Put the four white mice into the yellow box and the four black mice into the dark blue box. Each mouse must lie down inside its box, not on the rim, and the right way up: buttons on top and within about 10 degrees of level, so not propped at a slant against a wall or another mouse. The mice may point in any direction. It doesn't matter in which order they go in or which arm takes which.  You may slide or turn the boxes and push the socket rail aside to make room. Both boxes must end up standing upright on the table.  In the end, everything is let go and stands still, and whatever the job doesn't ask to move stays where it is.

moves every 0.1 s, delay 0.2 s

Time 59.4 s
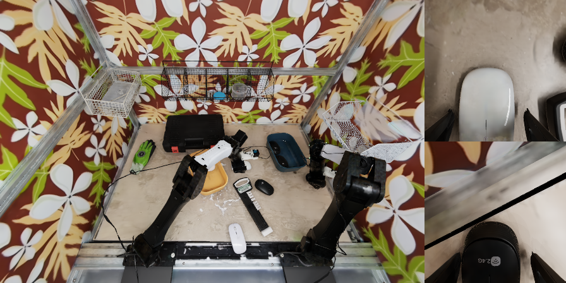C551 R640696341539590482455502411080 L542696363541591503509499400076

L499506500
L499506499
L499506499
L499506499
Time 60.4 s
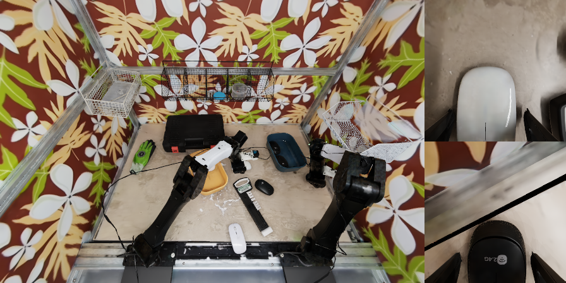C551 R640695342539591483455503411080 L542697363540592503510499400076

hold
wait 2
R500500499500500500495 L500499500500500499495
R500500499500500500495 L500499500500500499495
R500500499500500500490 L501498501500500499490
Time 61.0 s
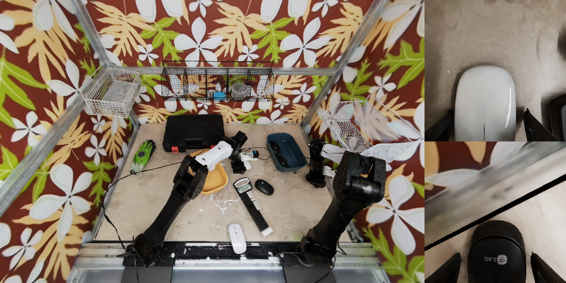C551 R640695342539591483455503411079 L542698363540592503510499400075

R500500499500500500490 L500497500500500500490
R500500499500500500490 L500497500500500500490
R500500499500500500490 L500497499499500500490
R500500499500500500490 L500497500500500500490
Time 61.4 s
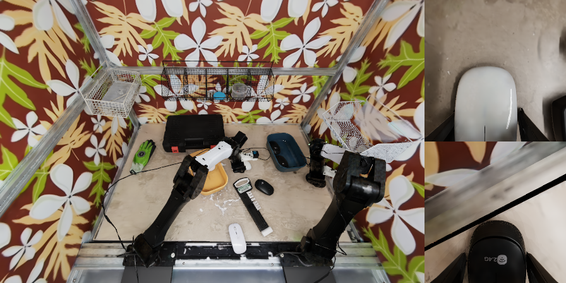C551 R640695342539591483455503411065 L542698363540592503509499400061

R500500499500500500490 L500497500500500500490
R500500499500500500490 L500497500500500500490
R500500499500500500495 L500497500500500500495
R499500499500500500495 L500497500500500500495
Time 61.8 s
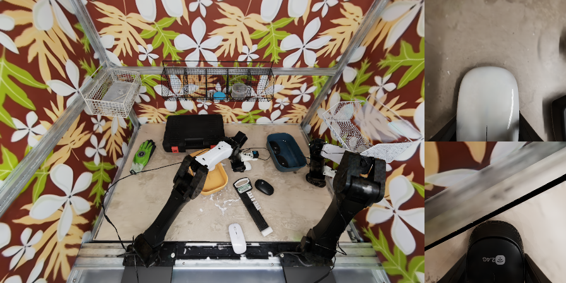C551 R640695342539591483455503411060 L542698363540592503509499400055

R500488499502499492495 L500483500500499499495
R501475500504498485505 L500468501500499499505
R502460500505498484500 L499464501500497499500
R502447505507498485500 L499465501500494499500
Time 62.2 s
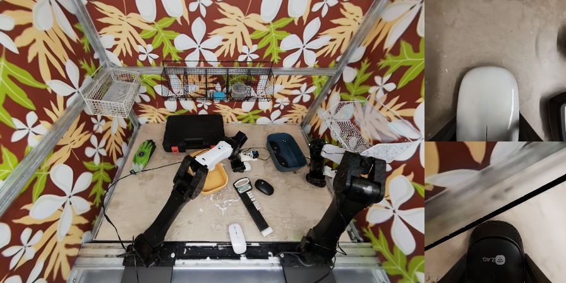C551 R640695342540590483455504411060 L541697362539592502509498400055

R504440508509499487500 L495475497499493501500
R503442507506497491500 L491470496498489502500
R500446509505495494500 L491461498500485501500
R496460514506488496500 L491452498502483500500
